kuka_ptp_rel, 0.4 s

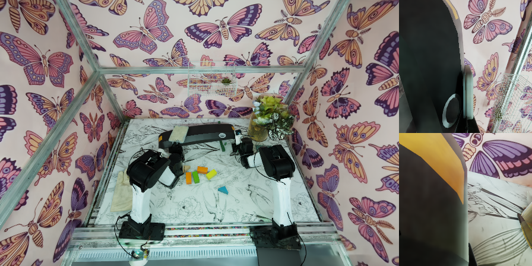R joints 15 134 65 49 5 -11, 556 -173 25, 92 15 -35, 23 -95 19, 4. L joints -27 115 32 83 -35 -97, 431 197 137, 99 15 1, -3 13 99, 3. Camera -118 43 898, 63 3 -77, 5 -100 1

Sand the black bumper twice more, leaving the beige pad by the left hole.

R: GRIP(0.0)
L: PTP_REL {A1 3.65, A2 -7.55, A3 -2.29, A4 -1.76, A5 3.03, A6 -0.49}
L: GRIP(0.0)
